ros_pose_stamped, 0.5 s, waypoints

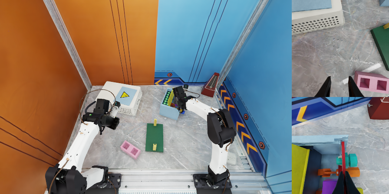R 501 -203 117, 66 -28 -69, -38 -93 2, 5. L 280 248 180, 44 -21 -88, -42 -91 1, 31. Camera -127 61 900, 64 0 -77, 0 -100 0
right_pose: {position: {x: 0.5005, y: -0.2032, z: 0.1168}, orientation: {x: 0.903, y: -0.174, z: 0.384, w: 0.084}}
right_gripper: {position: 0.0050}
left_pose: {position: {x: 0.2802, y: 0.2479, z: 0.1805}, orientation: {x: 0.947, y: -0.205, z: 0.243, w: 0.056}}
left_gripper: {position: 0.0310}

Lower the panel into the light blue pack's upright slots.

right_pose: {position: {x: 0.5029, y: -0.2009, z: 0.1128}, orientation: {x: 0.903, y: -0.173, z: 0.386, w: 0.079}}
right_gripper: {position: 0.0187}
left_pose: {position: {x: 0.2801, y: 0.2481, z: 0.1803}, orientation: {x: 0.947, y: -0.205, z: 0.242, w: 0.056}}
left_gripper: {position: 0.0321}
